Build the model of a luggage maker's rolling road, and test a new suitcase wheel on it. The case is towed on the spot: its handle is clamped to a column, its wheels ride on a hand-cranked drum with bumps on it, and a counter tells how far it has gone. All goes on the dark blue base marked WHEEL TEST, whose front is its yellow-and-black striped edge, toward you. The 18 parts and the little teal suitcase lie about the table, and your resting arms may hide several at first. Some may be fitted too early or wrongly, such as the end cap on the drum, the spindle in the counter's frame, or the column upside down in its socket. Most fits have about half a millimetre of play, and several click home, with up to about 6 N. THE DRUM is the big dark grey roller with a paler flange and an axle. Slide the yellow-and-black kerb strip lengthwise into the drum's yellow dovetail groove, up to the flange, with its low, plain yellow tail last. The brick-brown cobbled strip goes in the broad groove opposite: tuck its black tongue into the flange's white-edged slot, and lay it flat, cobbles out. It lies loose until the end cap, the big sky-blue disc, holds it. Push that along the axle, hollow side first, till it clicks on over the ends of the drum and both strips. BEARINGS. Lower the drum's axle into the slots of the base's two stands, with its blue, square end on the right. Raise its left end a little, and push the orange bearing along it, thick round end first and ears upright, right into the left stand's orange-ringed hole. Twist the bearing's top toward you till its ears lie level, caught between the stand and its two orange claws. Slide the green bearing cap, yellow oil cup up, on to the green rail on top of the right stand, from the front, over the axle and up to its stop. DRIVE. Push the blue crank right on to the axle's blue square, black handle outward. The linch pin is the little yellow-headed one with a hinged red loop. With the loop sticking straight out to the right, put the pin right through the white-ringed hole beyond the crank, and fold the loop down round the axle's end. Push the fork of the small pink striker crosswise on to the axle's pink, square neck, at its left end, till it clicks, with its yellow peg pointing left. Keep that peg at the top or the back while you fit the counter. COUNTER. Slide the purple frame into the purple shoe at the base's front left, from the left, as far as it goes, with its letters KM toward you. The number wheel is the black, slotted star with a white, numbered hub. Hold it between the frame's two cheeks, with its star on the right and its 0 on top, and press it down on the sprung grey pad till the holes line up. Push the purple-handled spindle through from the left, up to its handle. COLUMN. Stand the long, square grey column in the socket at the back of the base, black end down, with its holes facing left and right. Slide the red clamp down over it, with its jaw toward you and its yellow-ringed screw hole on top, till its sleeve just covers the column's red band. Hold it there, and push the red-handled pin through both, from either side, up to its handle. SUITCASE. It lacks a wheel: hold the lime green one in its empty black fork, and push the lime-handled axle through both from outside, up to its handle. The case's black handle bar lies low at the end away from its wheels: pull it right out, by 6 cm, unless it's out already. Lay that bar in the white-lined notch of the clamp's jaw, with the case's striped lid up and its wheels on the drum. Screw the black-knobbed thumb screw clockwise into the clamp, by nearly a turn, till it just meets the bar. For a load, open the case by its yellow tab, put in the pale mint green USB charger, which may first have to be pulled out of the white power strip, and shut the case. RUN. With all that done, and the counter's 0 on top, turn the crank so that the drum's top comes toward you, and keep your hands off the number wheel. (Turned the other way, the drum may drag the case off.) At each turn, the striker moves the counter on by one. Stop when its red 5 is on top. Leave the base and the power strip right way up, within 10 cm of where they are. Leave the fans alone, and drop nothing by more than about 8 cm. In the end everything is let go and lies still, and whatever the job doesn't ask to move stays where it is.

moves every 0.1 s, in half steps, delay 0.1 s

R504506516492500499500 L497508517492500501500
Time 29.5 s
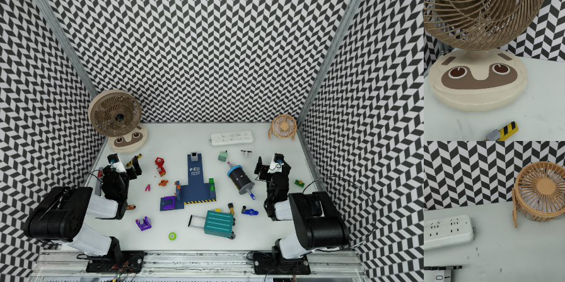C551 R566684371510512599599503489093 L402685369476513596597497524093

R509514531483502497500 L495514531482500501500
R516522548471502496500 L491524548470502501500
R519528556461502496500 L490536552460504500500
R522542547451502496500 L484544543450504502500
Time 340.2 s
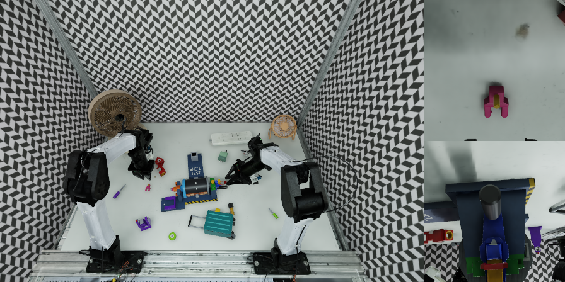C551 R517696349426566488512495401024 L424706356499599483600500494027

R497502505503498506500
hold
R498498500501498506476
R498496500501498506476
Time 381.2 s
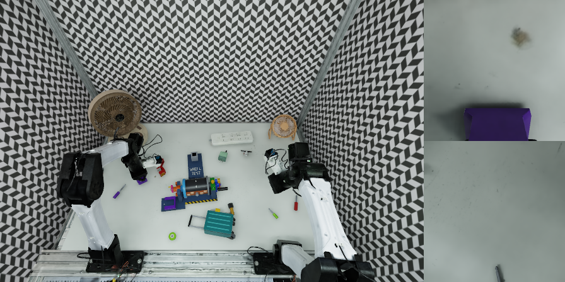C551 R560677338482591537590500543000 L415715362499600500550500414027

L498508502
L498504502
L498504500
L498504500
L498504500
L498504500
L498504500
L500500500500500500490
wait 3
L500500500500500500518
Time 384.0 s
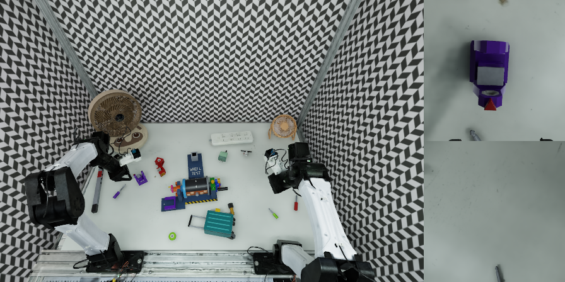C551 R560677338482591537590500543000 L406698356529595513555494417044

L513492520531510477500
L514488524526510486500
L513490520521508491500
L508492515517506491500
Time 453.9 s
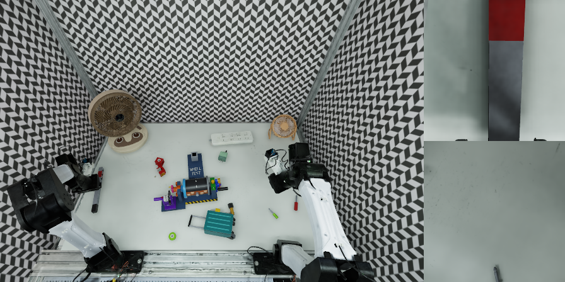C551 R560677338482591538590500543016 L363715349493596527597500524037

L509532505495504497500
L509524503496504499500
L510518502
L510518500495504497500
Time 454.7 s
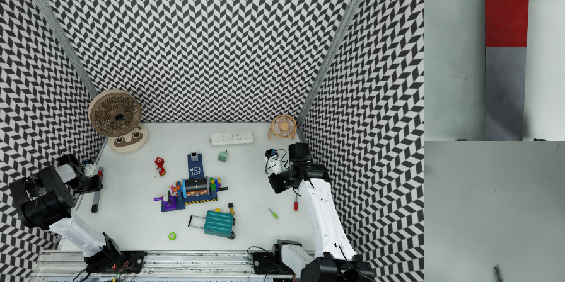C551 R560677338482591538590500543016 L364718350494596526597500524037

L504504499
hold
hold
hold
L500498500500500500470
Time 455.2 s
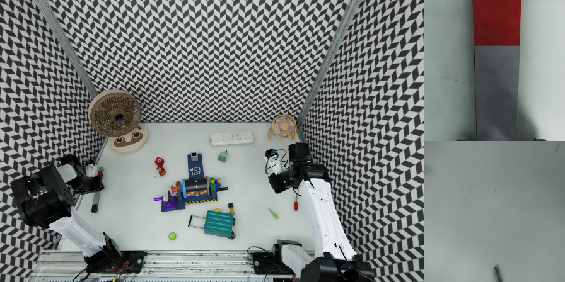C551 R560677338482591538590500543016 L364719350495597525597500523037

L500498500500500500470
L500498500500500500485
L500498500500500500490
L500498500500500500490
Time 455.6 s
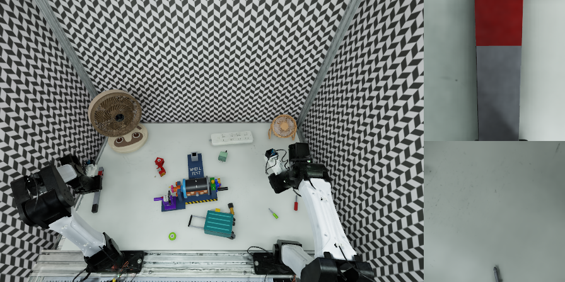C551 R560677338482591538590500543016 L364719350495597525597500523018

L500498500500500500490
L502476498
L503454493
L511442468500502500490
L518434447502504502490
L519438438502506502490
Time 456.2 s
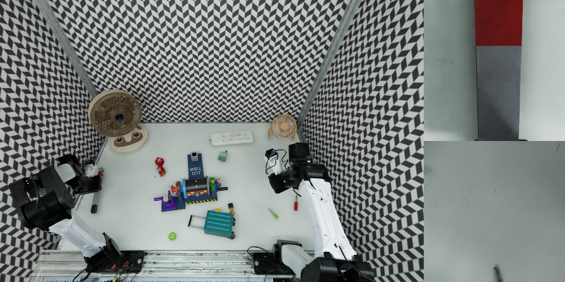C551 R560677338482591538590500543016 L366715347495597523598499522018

L529456425500506500490
L534472420500508498490
L541478415500510498490
L540484417502514498490
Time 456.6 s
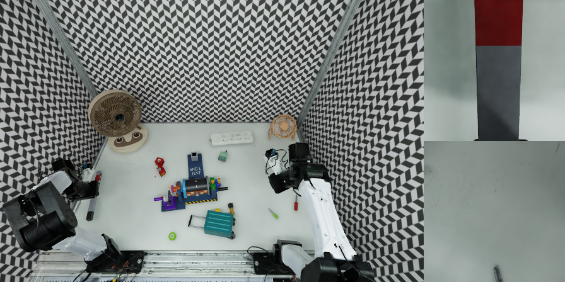C551 R560677338482591538590500543016 L371709336495597524598501519018

L536492419502518500490
L529500437502516498490
L504512475502518498490
L481518509504518499490
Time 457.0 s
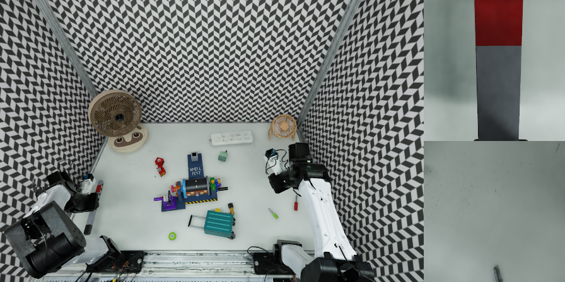C551 R560677338482591538590500543016 L376708324497597523599500513018

L469522525506518499490
L466518530509514503490
L465510534511510506490
L468506531513508506490
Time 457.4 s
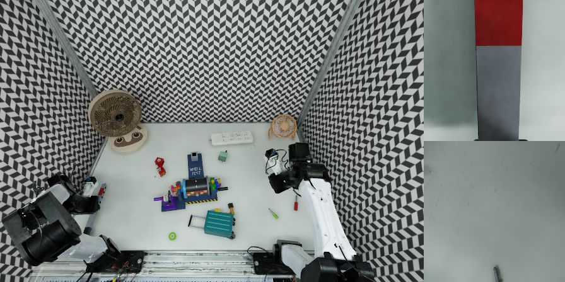C551 R560677338482591538590500543016 L374714324501598520600498505018

L472504529511504504490
L475500524511502504490
L479500521511502504490
L481502519511500504490
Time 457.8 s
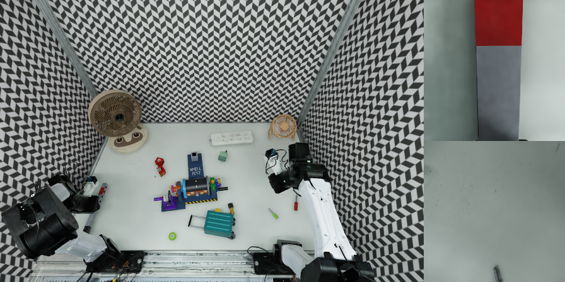C551 R560677338482591538590500543016 L372716326501598521600499502018

L484506515509500503490
L487510510508498501490
L491506507506498501490
L495504505506498499490
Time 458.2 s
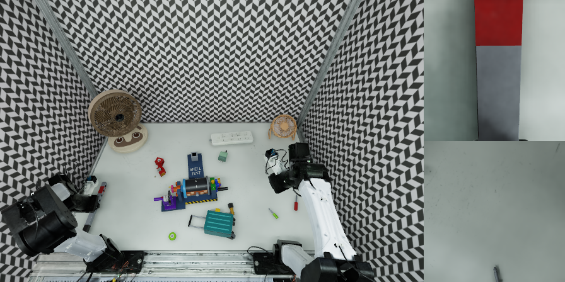C551 R560677338482591538590500543016 L371717327500597523600500501018

L497500505
L497500505
L498500502
L498500502
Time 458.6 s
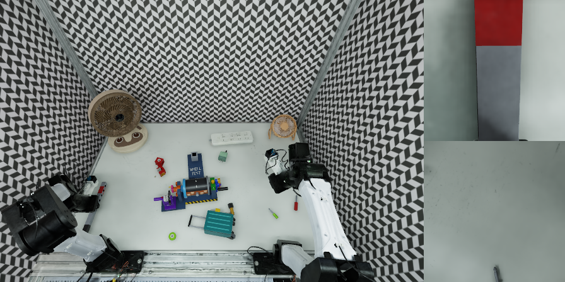C551 R560677338482591538590500543016 L370718328499597524600500501018

hold
hold
hold
hold
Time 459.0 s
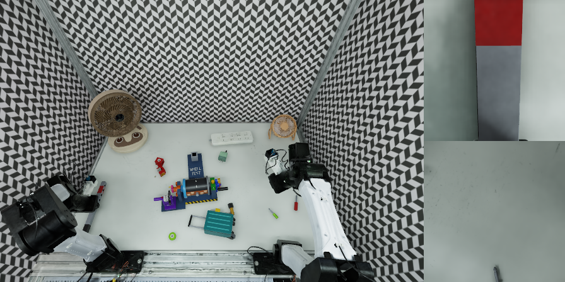C551 R560677338482591538590500543016 L370718328500597525600500502018

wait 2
L500504500
L498508500
L498512500
L498514500
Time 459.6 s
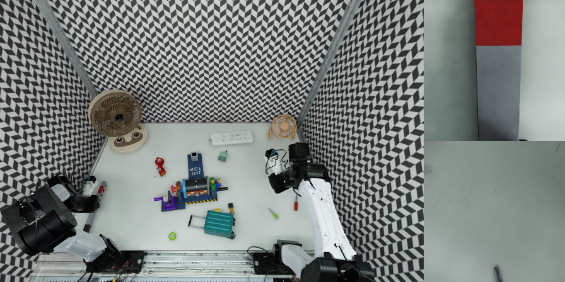C551 R560677338482591538590500543016 L370718328500597525600499502018

L498508500
L498504502
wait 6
L500500500
hold
hold
hold
L500500500500500500518
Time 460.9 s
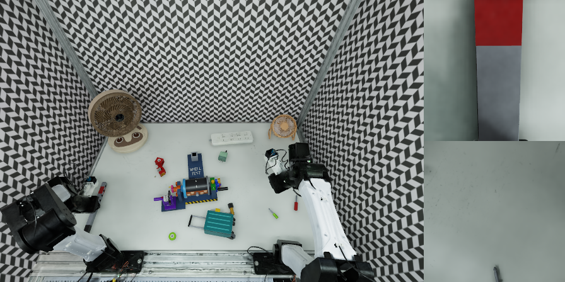C551 R560677338482591538590500543016 L370719328500597525600499502018

L500500500500500500518
L501482494500500500514
L504464487
L517438469491500497500
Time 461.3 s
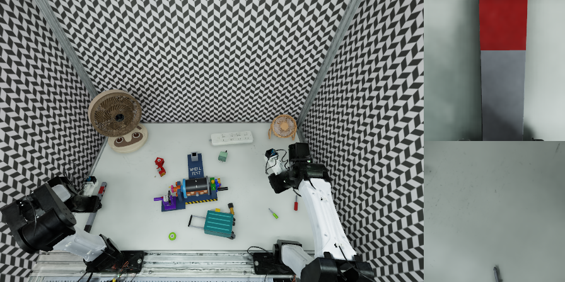C551 R560677338482591538590500543016 L370719328500597526600500502035

L528414457488500498500
L542418445477500495500
L558438428465500493500
L563462425460500490500
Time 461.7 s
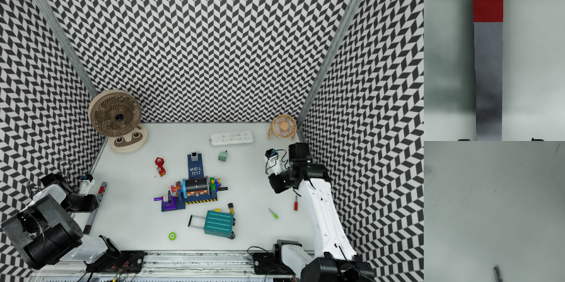C551 R560677338482591538590500543016 L372709324499597523600500502035

L546472446452498491500
L522472472447496496500
L491478509450496502500
L479490521454496503500
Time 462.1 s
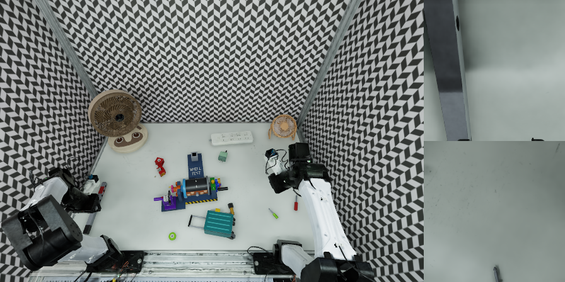C551 R560677338482591538590500543016 L378705321503600504600497500035

L476494518458496504500
L479492509466496505500
L485490506473496506500
L488488502476498504500
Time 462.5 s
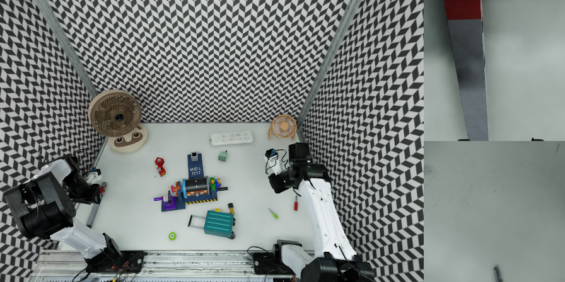C551 R560677338482591538590500543016 L374707328502599488600498501035

L492488501480498503500
L494488499482500503500
L495488497482500503500
L495488497484500502500
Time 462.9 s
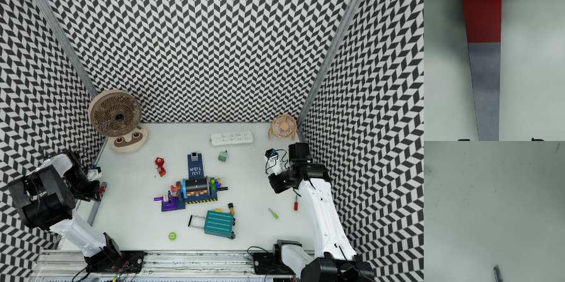C551 R560677338482591538590500543016 L372707331502598483600498502035

L496488499484500502500
L495488497484500502500
L499486494486500502500
L502486490486500502500
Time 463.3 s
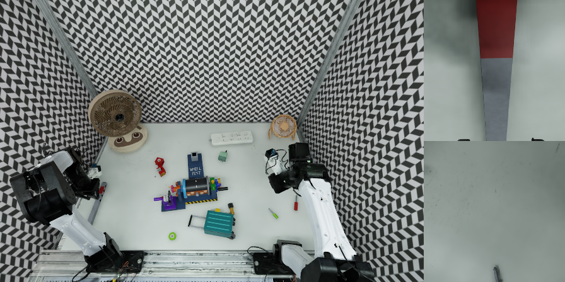C551 R560677338482591538590500543016 L370708333501598480600499502035

L506486485488500502500
L506486485488500502500
L506486485490500500500
L506486485490500500500
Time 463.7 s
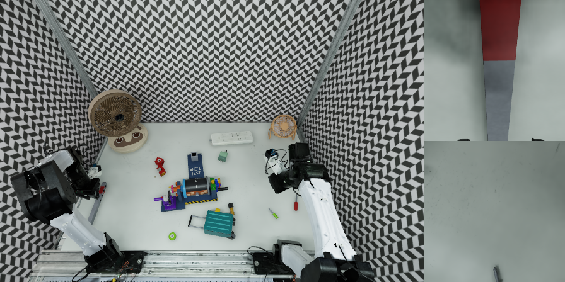C551 R560677338482591538590500543016 L370708333501598479600499502035

L504488487490500500500
L505492491492500501500
L503496493
L501498496
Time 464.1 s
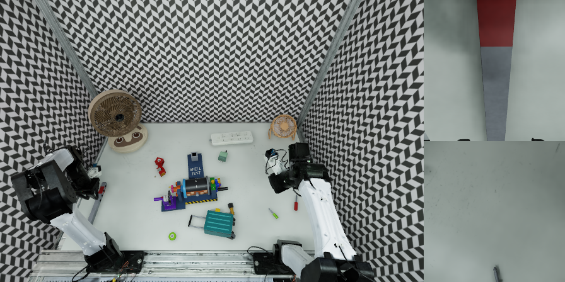C551 R560677338482591538590500543016 L370706332501597475600500502035

hold
hold
hold
hold
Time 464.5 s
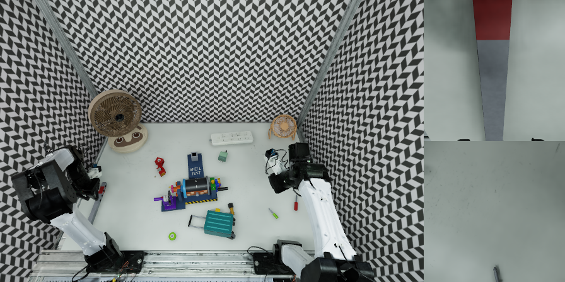C551 R560677338482591538590500543016 L371706331501597474600500502035

L495522497
L493538491
L492546489502498500500
L494548489
L493542493
L493536495
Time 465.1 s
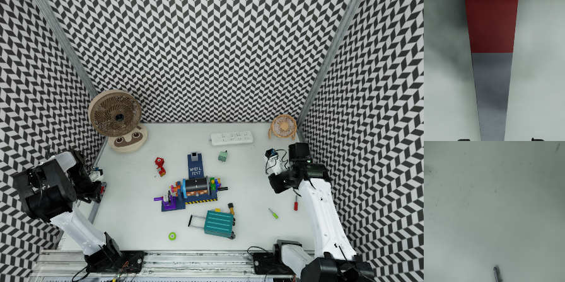C551 R560677338482591538590500543016 L371711330501596473600499503035

L493532497
L493528497
L495526495
L495526493
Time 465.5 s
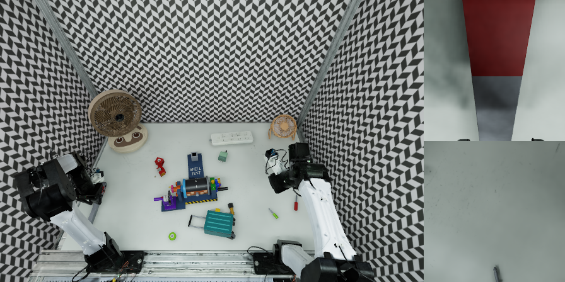C551 R560677338482591538590500543016 L371715329501597474600500503035

L496526490
L497524492
L497518492
L495514495
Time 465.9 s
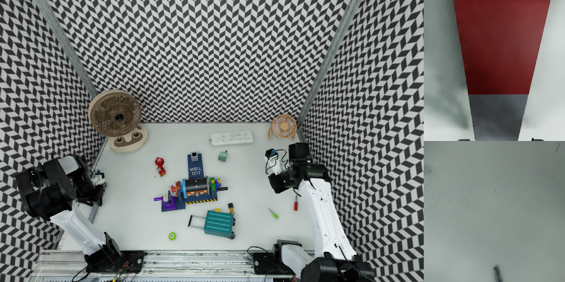C551 R560677338482591538590500543016 L371718329501597474600500503035

L497510494
L497510494
L499510492
L499510492
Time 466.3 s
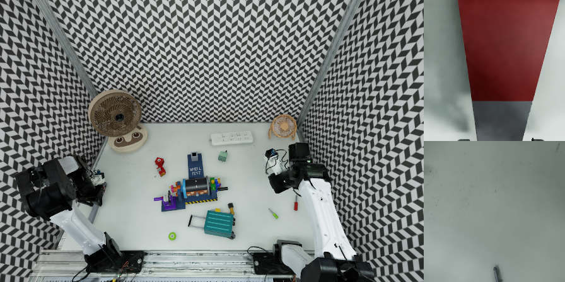C551 R560677338482591538590500543016 L370718329501597475600500503035

L499508494
L498504498
hold
hold
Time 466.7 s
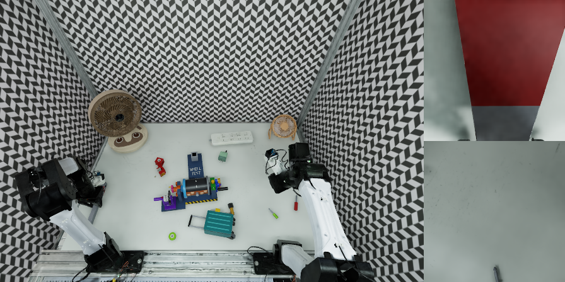C551 R560677338482591538590500543016 L370719328501597475600500502035

hold
hold
L502500498500500500472
L502500498500500500472
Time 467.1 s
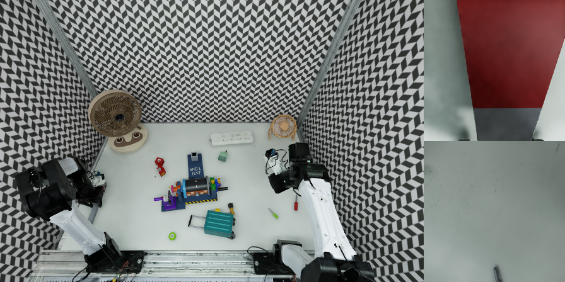C551 R560677338482591538590500543016 L370719328501597475600500502027

L500500500500500500487
L500498500500500500490
L500498500500500500490
L500498500500500500490
L503476504502502502490
L503452508
L511440533510508515490
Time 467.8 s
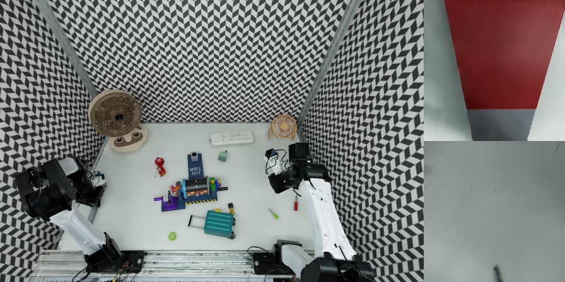C551 R560677338482591538590500543016 L370719328501597475600500502018

L517428558518512527490
L525426581528514536490
L530432588532512539490
L515448569527504530490
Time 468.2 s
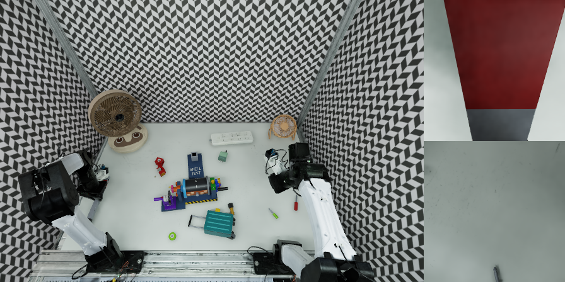C551 R560677338482591538590500543016 L374712335489598481599510494018

L516450566531502530490
L521446568533502529490
L520446564533502527490
L531440570539504526490
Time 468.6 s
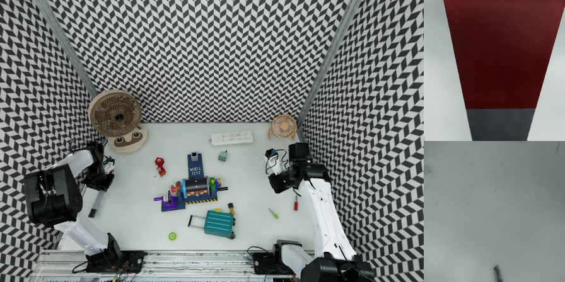C551 R560677338482591538590500543016 L379707343476597493597523490018

L533440570540500526490
L532442562540500522490
L537440569544500522490
L539438571546500519490
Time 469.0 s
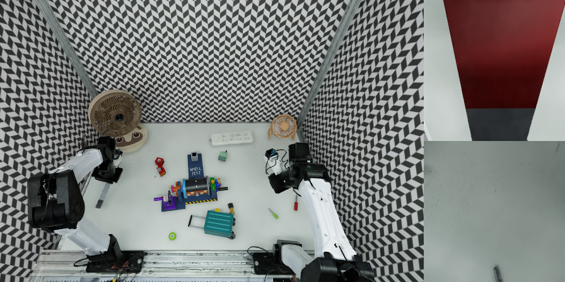C551 R560677338482591538590500543016 L385701351467594507594533489018

L539438569545500517490
L546436574549500515490
L548434575551498512490
L550434575550498510490
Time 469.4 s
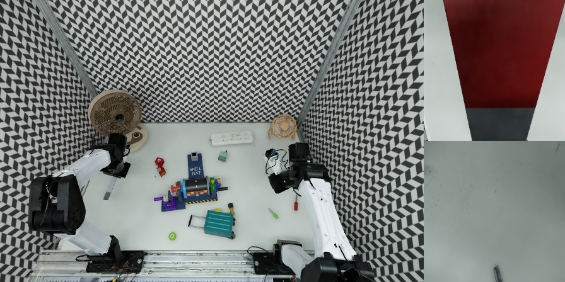C551 R560677338482591538590500543016 L393697359462590522591541491018

L554434577554498506490
L557430578555498504490
L559426580557498503490
L565426579557498501490
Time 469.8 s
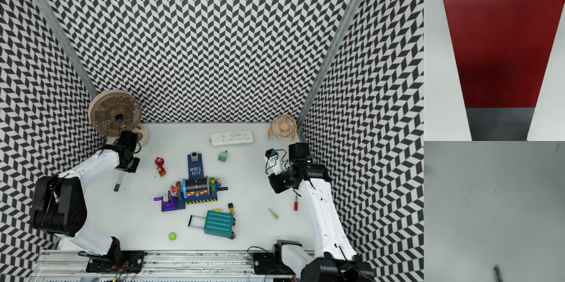C551 R560677338482591538590500543016 L402693367460584537589545495018

L569424578558498497490
L573424578558498495490
L575426577558496493490
L579430577557496489490
